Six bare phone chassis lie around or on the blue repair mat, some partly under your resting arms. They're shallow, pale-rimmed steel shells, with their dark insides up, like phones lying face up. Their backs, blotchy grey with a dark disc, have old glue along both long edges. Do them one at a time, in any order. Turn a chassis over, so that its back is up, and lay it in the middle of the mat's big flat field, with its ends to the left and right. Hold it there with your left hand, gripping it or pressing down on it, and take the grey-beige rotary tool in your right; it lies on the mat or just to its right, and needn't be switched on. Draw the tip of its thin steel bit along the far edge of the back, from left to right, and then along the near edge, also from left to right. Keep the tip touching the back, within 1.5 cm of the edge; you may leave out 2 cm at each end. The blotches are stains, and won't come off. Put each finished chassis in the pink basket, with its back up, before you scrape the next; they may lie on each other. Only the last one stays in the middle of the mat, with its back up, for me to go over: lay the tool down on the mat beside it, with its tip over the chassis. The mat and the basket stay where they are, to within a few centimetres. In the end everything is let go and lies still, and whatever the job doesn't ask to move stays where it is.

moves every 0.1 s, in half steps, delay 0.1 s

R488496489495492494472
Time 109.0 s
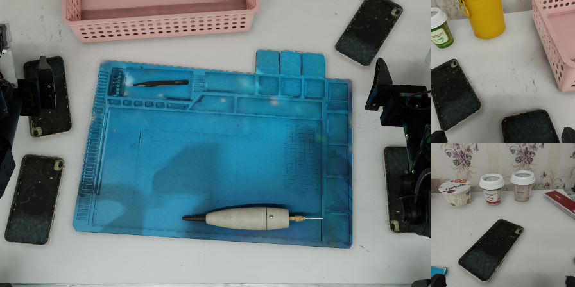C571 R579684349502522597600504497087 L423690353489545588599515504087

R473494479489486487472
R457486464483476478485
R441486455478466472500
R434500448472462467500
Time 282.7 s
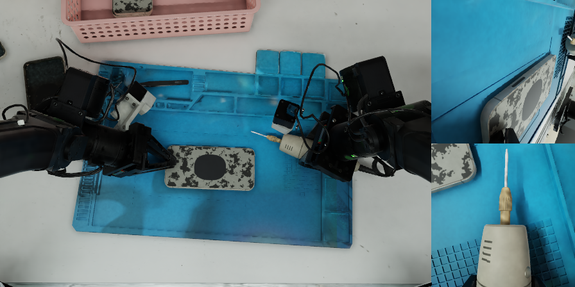C571 R540709321460590515535500594035 L486709316580561497561420498000

R484508508500498507490 L494510498
R487510505498498506490 L494510498
R487510505498498506490 L495510497
R488508504498498506490 L495510497
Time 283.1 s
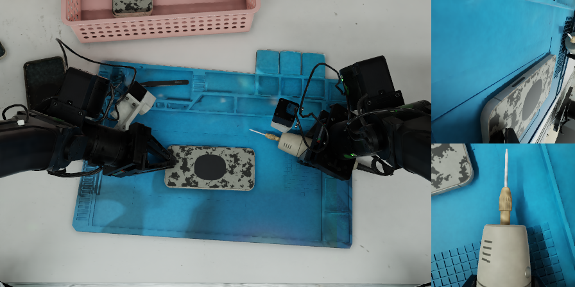C571 R540710321458590514535501594035 L486709316580561497561420498000

R489502505 L494510498
R493498503 L494510498
R496498502 L494510498
L495510497
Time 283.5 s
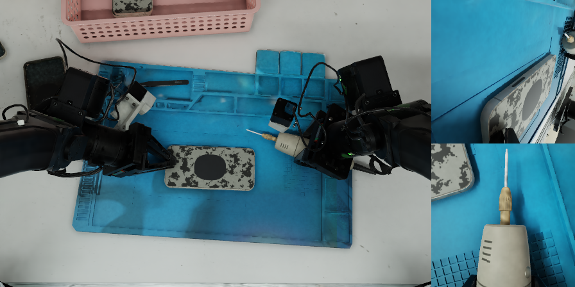C571 R539710322456589514534502594035 L486709316580561497561420498000

L495510497
L495510497
R502500501500500500524 L494510498
R502498501500500500524 L494510498
R499498502500500500522 L494510498
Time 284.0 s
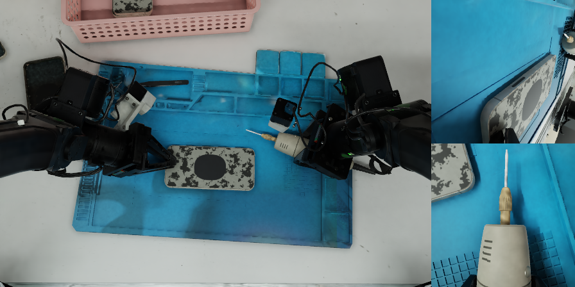C571 R538710322456589514534502594057 L486709316580561497561420498000

R500500500 L494510498
L494510498
L494510498
R502468501 L487482498
R502434501 L477452498
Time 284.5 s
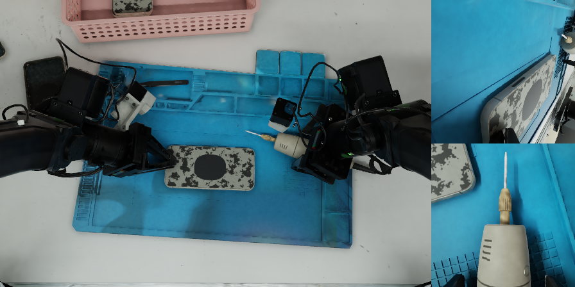C571 R538710322456589514534502594058 L486709316579561497561420498000

R526400509500506497528 L474420499509506504540
R551382512501512496528 L478390499520514500540
R577418509496518492515 L497402500528522495540
R592460499491520489500 L509432494528526495540
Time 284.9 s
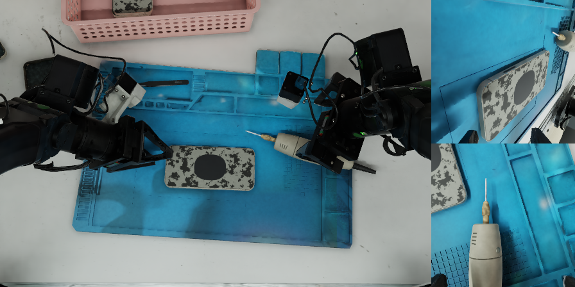C571 R543692329456587521540498592086 L482699317576565499565424492046

R595494494487520488500 L514464488525526496540
R573502491489514487500 L514474490521520495521
R571496504494512488500 L522468496525522493505
R576498510495514487500 L526464501527522493500
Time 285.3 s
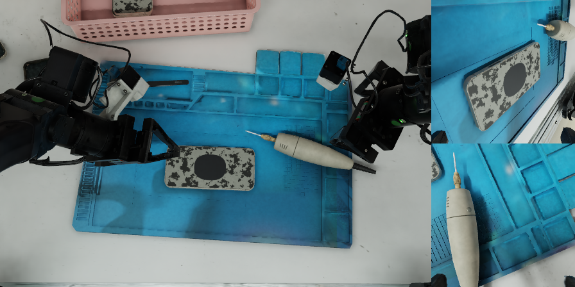C571 R555691329461590521549501587086 L482699316574567497566427482086

R589498517495518487500 L529460504533524492500
R573502511494514488500 L525460506529520491500
R572504509494512488500 L525458506530522489500
R576502510494514488500 L527454510533522489500
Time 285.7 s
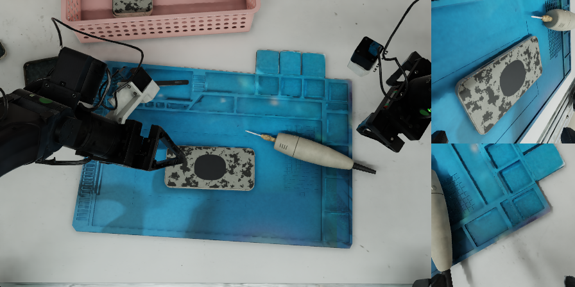C571 R567690333466591524558500582086 L484699315572569496565431469086

R590502515494518488500 L530452509537526489500
R572500509495514489500 L527456507530522489500
R569502510494514488500 L527454507533522489500
R573502508494514488500 L529454508533522489500
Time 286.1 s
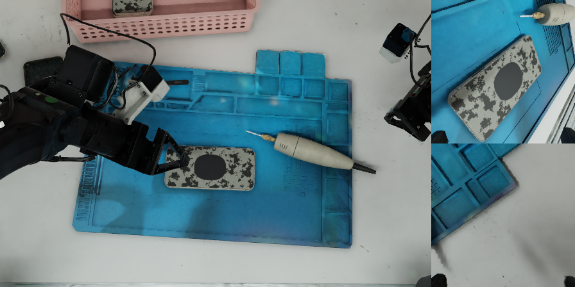C571 R579690337472592527565498576086 L486698316571570496562435456086

R587500515494518488500 L533452506535524488500
R575502509494516488500 L529452508533520489500
R572502509493516490500 L529450511534522487500
R573502508491516489500 L531448512535522488500
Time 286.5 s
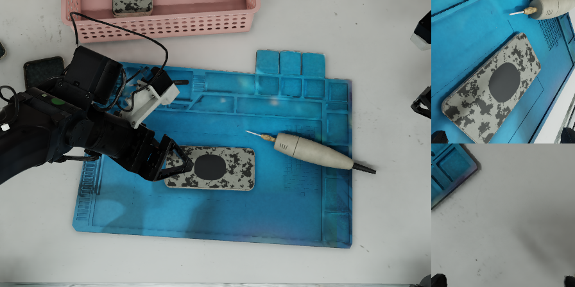C571 R590689341478593529573496569086 L487698315569572496559441445086

R587502513491518489500 L535446513538526488500
R574502506493516490500 L532450510534522487500
R573504505493516490500 L530450509534522487500
R573506505493516490500 L530450509534522487500
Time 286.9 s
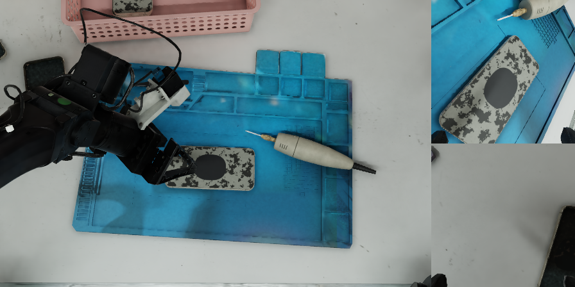C571 R602689345484594530579494562086 L489697315568573497554447434086

R586506514491520489500 L535446510538526488500
R571506507491518491500 L532446513535522486500
R571512507491518491500 L532444513535522486500
R573518505491520491500 L532446510535524486500
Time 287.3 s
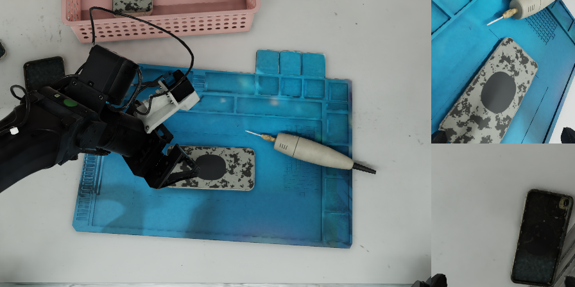C571 R613689349490595530583491555086 L491696315567574498548455424086

R586524510490524490500 L536444511538526485500
R571520504491520491500 L535446510533522484500
R567522506491520491500 L536444511539526486500
R561522507493518493500 L538442512542528486500
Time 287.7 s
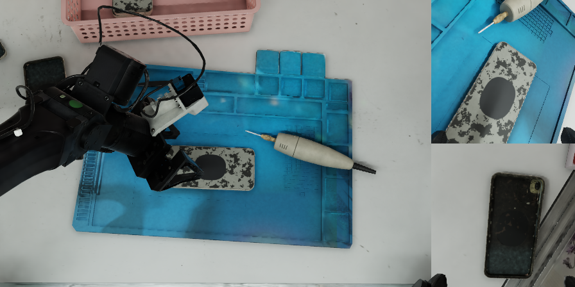C571 R623692351495596529587490548086 L493695315567575499541463417086

R554520507495516494500 L538442512539526486500
R538516498495512494500 L541440512542530486500
R520508492496508495500 L541440512546534486500
R513502495496506495500 L546444511551538487500
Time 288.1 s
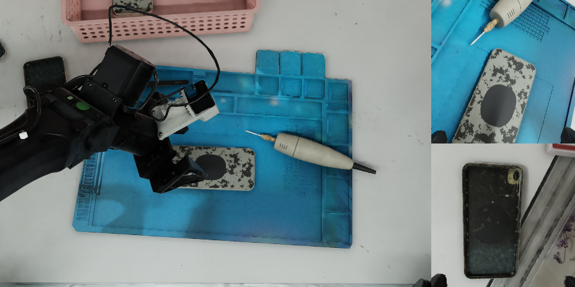C571 R629694353498596528589489544086 L496694315565576501531475408086

R511502495496506495500 L546452511554540487500
R511502495495506497500 L545460510549536486500
R511502495497506498500 L541466512545532485500
R508502496 L536472511539528486500
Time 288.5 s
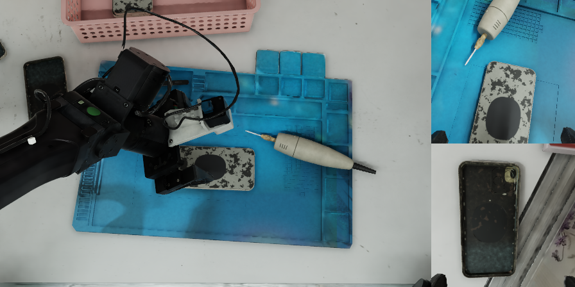C571 R630694353500596528590488543086 L500693316566575505513495401086

R505506493 L531478508531524488500
R502506494 L529486504527522490500
R501504496 L527492500524522490500
R501504496 L527492497523520489500
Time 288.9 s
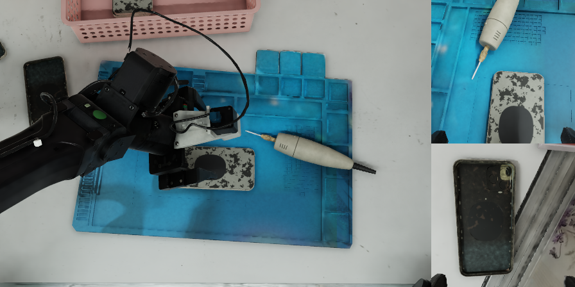C571 R631694353501596527590488541086 L502693318566575509504508400086

R500502497 L522488496515516489500
L521484495511512488500
L518482496506508487500
L518480496506508487500
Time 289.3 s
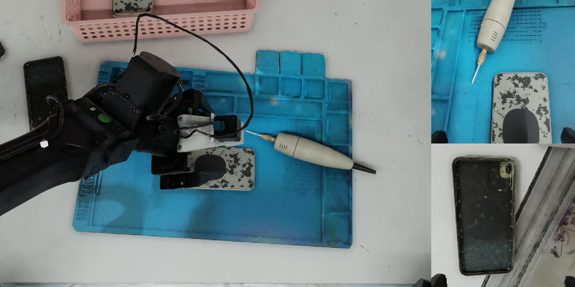C571 R631694352500596527590488541086 L503694318566574510500513401086

L517480493504508488500
L516482492504506488500
L516482492503506490500
L513484492500506490500
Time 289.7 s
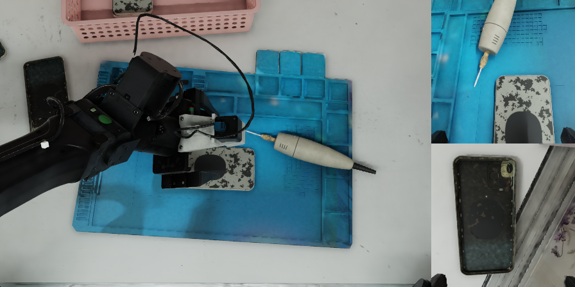C571 R631695352500596526590489541086 L504694317567573510499514401086

L510482497501504491500
L506484499502502494500
L503488500
L500490500
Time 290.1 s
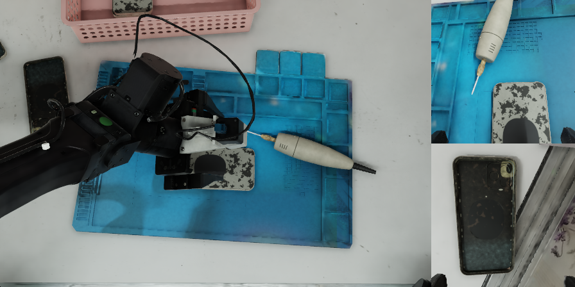C571 R631694352500596527590488541086 L505693317570571509498514401086

L498494499
hold
hold
L498504499
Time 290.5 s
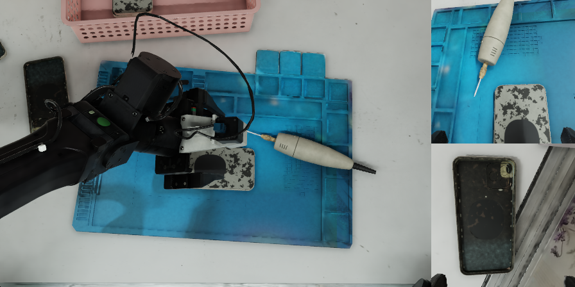C571 R631695352500596526590489541086 L505692317570570509498515401086

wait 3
R495522497496498502500 L497532498493500507500
R492544494491500506500 L493562495487500511500
R490560493488500506500 L490590490480498515500
R490566490487500508500 L488606486476498520500
R493546493491500506500 L488580489482500514500
R496528492 L493564493486500512500
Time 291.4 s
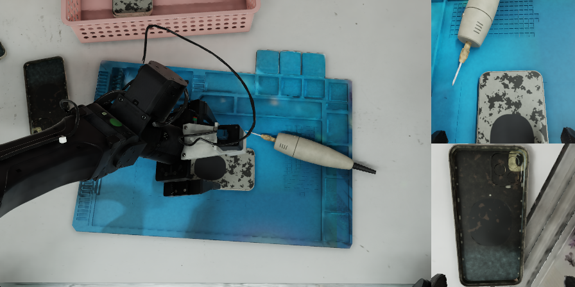C571 R630703351496598520591495542086 L504705315565576502497505400086

R495514494 L495556497487500511500
R496508495 L497548498489498509500
R495508497 L497534500493498507500
R496508495 L501514506
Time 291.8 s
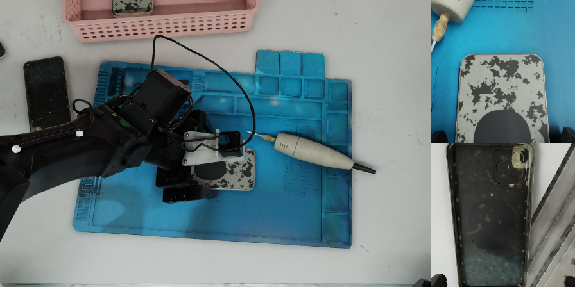C571 R630704351496598520591495542086 L503711314562579498497500400086

R493522493496500502500 L503508507
R493532490492500504500 L501510506
R494534491492500504500 L503508507
R496530492492502504500 L503508507
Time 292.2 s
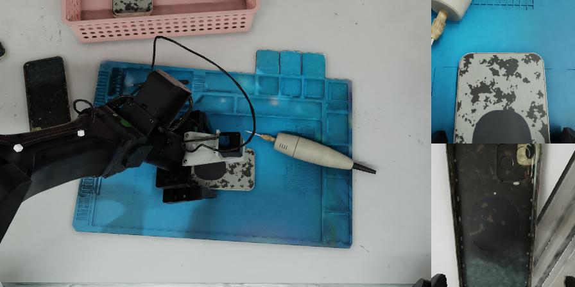C571 R630707350495598518591497542086 L503711314562579498497500400086

R497524493495502504500 L501508506
R496522495 L499506502
R498522496495502504500 L497506500
R496526495493500503500 L497506500
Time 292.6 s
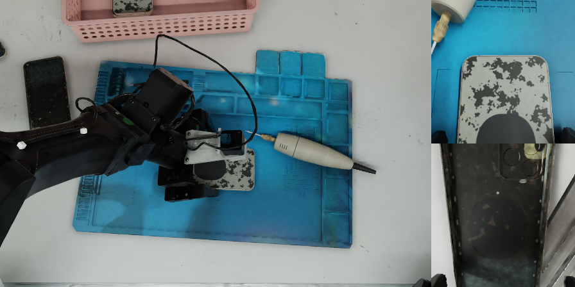C571 R629710350494599516591499542086 L503711314562579498497500400086

R498526496493500503500 L497506500
R500516497 L496506499
R503506500 L497506498
R503506500 L497506498
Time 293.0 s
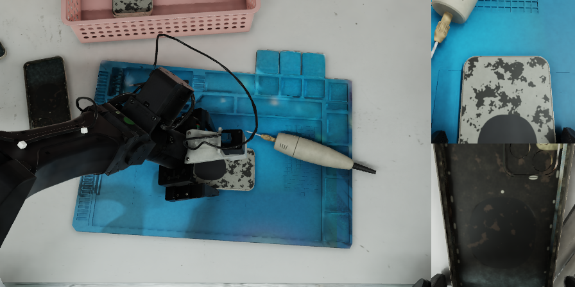C571 R629713349492599514591501542086 L504711315562579498497500400086

R502506501 L497506498
R502506501 L497506498
R502506501 L497506498
R503506500 L497506498
R503506500 L497506498
R503506500 L497506498
R503506500497502500460 L497506498499500502460
R503506500499502502460 L497506498499500502460
R504504501498500499460 L495506497499500502460
R502504501498500499460 L495506494499502502460
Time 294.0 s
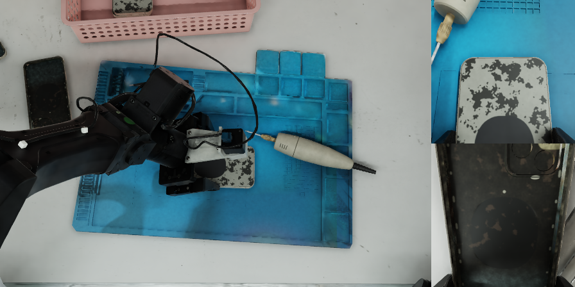C571 R629713349492599514591502542070 L504711315562578498498500400070

R502504501498500499460 L495506494499502502460
R503504500 L495506494
R504472498 L492476504499496502490
R503438500 L488448513499492502490
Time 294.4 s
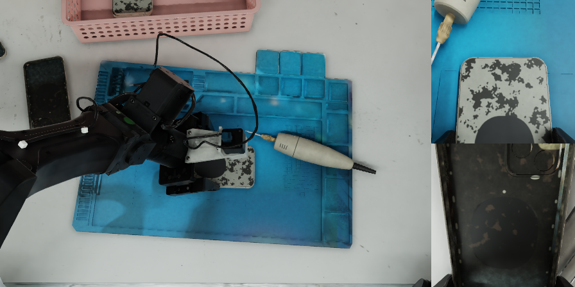C571 R629713349492599514591502542070 L504711315562578498498500400070

R486394492501500506490 L484404530500486500490
R465360487502500511490 L483364542502480497490
R423354470504498525490 L477342567505470489490
R428376473505498523490 L483376552505476489490
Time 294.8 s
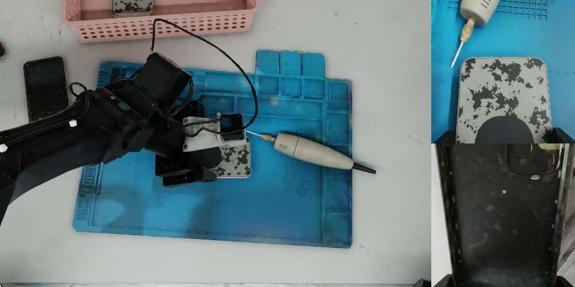C571 R628702349489599512591505541070 L502699321560580504506500400070

R400384468508494530490 L474394553503470490490
R395404472507494535490 L474426547499470492490
R386412468509494539490 L475428559503468490490
R383416464509494539490 L477424570506466487490
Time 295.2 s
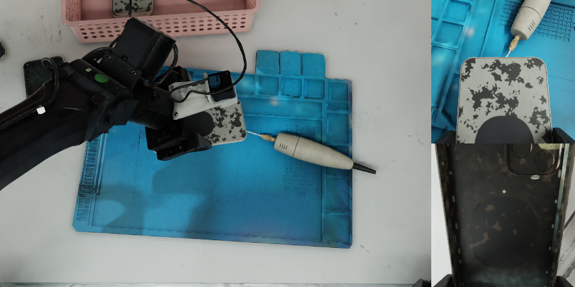C571 R616691346476596514589516543070 L497691329559580512522499402070

R406432467507496532490 L486432554509474487490
R408432471510496531490 L488434555509474487490
R403432470508496533490 L485438558509474487490
R392426465509496536490 L482432573512470487490
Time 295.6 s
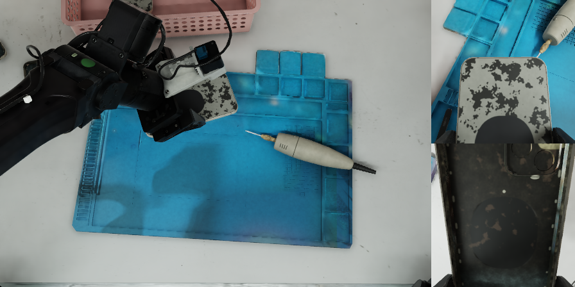C571 R605686343463592514585527545070 L494688336557580520535498406070

R409430472510496531490 L486438564512476487490
R408428471510498531490 L488446562512474487490
R404430469510498534490 L488452565511472488490
R393428463509496536490 L484450577512470487490
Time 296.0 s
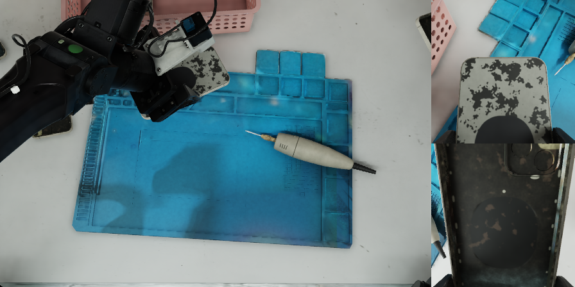C571 R594681340452586516581537546070 L491685343555579529548499412070

R409432469510496531490 L487448570514474488490
R410430471508498533490 L486448571515474486490
R407430468509498536490 L486450571514472488490
R396426463509496539490 L484448582515470486490
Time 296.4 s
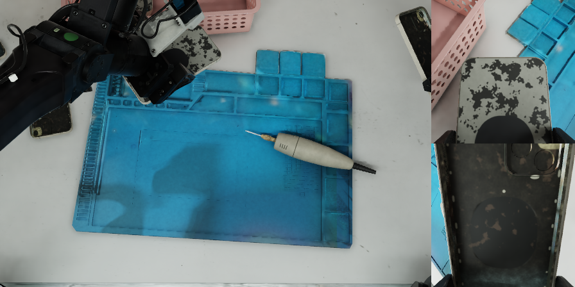C571 R583676337441579516575546548070 L488683352551578537559499420070

R411430466508498533490 L486450571514474488490
R411428466510498534490 L485450570516474487490
R410430465509498536490 L485452573516472487490
R399428462509496539490 L482452580516468487490
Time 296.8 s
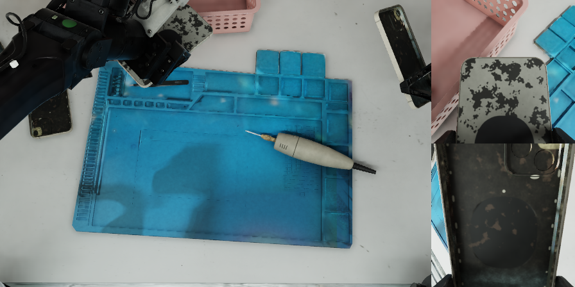C571 R571671334431571516567554550070 L485683360546577544570499428070

R417432472511498533490 L483450572516474487490
R418430474512498535490 L482450573516472487490
R417430472512500535490 L481450575516472487490
R406426467511498540490 L480450584516468487490
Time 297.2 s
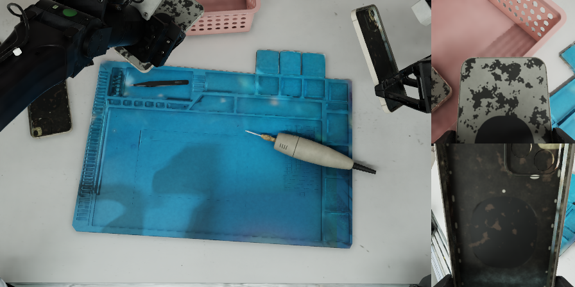C571 R560666331422561516559562551070 L482683368541576551579499439070

R421430473513498534490 L482452570517474490490
R423428474512498535490 L479452571517472490490
R420430475512498538490 L478450573517472490490
R410428468511498540490 L475450583518468488490
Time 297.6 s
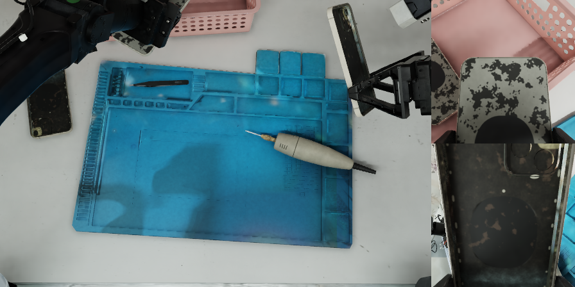C571 R548661327415550515550569552070 L480684376534575557586499450070

R427430475513498534490 L478450573518474488490
R430426477514498535490 L476452571517472490490
R426426479515498538490 L475450573517470490490
R413426470513496541490 L474450582517466490490
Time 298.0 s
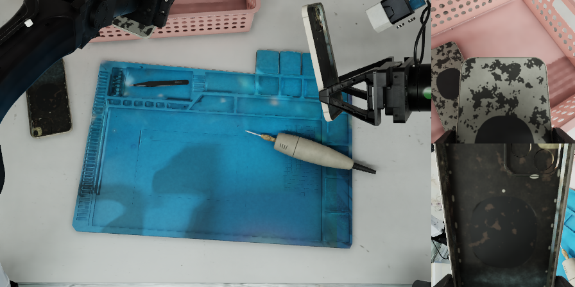C571 R537656324409539516541574553070 L477683385527573562592498462070

R430426477514496535490 L475454566514472490490
R434416482519496536490 L470458562514472490490
R433414484521496537490 L468460563511470491490
R419416472519494538490 L466460572511466491490
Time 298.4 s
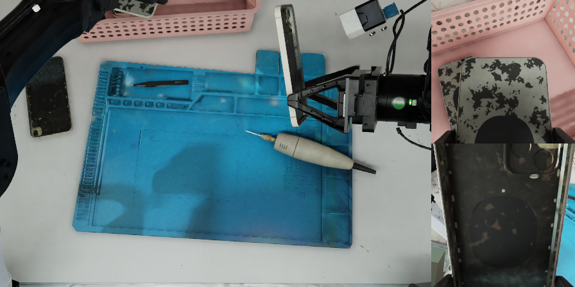C571 R525652320405526516530579553070 L474683393520571567597497475070

R437418478521496532490 L469460561511472491490
R440410484523500533490 L467464557510472493490
R438408483526502536490 L465468559509470494490
R425408474524500539490 L465468570510466493490
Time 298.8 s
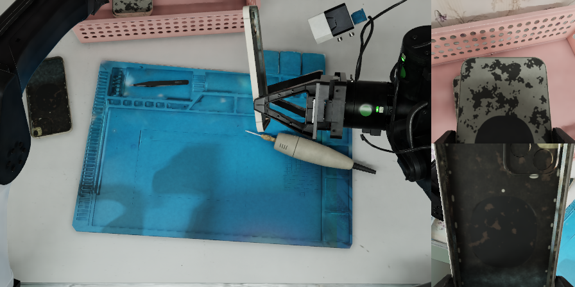C571 R513647317402513513518582554070 L471683402511570571599496488070

R443418479523502533490 L466470554509472494490
R457424489521504532490 L466500537502476497490
R465428490521506530490 L467526528497478500490
R462432485521506530490 L471540531494480501490
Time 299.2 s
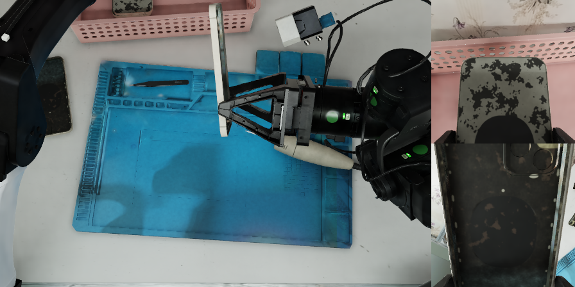C571 R503642315401501511507582557070 L468686409503570571600495500070

R476442483518504523490 L474552519492484501490
R495450489516506519490 L477548505492490501490
R506456495517506514490 L478532499494494501490
R509464494515506510490 L482516504499496502490
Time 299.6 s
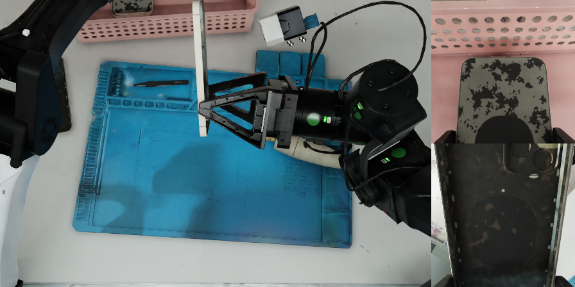C571 R499639313401496511503581558070 L467698409498576565600498505070

R507468493513504509490 L482512504499496502490
R509470491513504509490 L483516503
R507472490511502508490 L483514503497496500490
R507476490511502505490 L483508503
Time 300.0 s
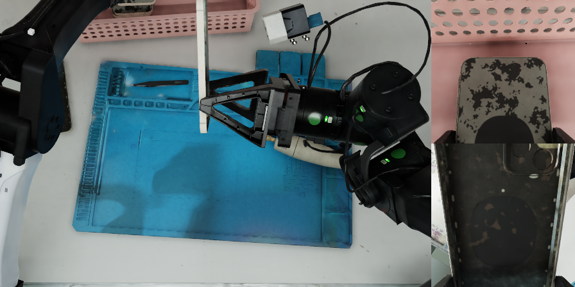C571 R499637314401493512502580560070 L466703408497578562600500506070

R504478491509500504490 L485504504500496500490
R502488494 L485498507
L484500506502496501490
R497504500 L485502504
